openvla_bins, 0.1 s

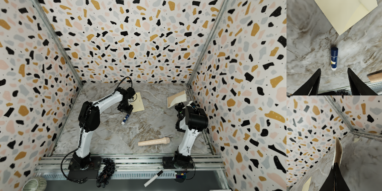R 321 58 969, 16 -71 68, 67 59 46, 2. L -137 137 919, -1 63 78, 92 32 -24, 62. Camera 884, 2 -63 -77

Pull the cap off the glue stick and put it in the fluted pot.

128 128 128 128 128 128 0 128 128 128 128 128 128 165
